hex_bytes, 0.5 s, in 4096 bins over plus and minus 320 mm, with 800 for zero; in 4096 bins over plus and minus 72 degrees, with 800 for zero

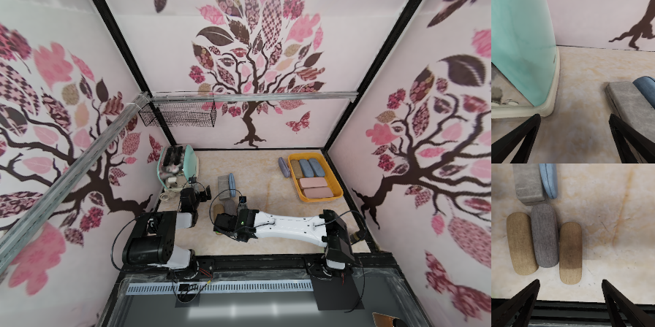R -14 680 215, -2 91 42, 100 0 4, 89. L -267 730 426, -4 43 90, 100 -4 6, 94. Camera 801, 0 77 64, 100 1 0

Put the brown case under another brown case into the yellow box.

6B180C9D27F98037E80C9800800800800800800011
